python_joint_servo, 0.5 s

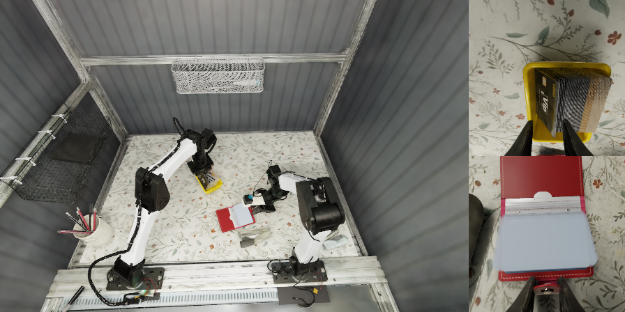R joints 9 100 52 -42 -37 -94, 249 -158 21, -12 60 -79, 97 23 2, 21. L joints -30 139 135 -85 -2 -60, 410 73 82, 1 2 -100, 50 -87 -1, 31. Camera -137 -67 886, 63 -1 -78, -4 -100 -1
right.servo_j([0.157, 1.750, 0.903, -0.736, -0.652, -1.647])
right.gripper.move(0.021)
left.servo_j([-0.526, 2.427, 2.351, -1.483, -0.028, -1.055])
left.gripper.move(0.031)

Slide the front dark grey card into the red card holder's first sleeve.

right.servo_j([0.157, 1.701, 0.863, -0.697, -0.652, -1.571])
right.gripper.move(0.011)
left.servo_j([-0.530, 2.387, 2.224, -1.400, -0.029, -1.050])
left.gripper.move(0.032)
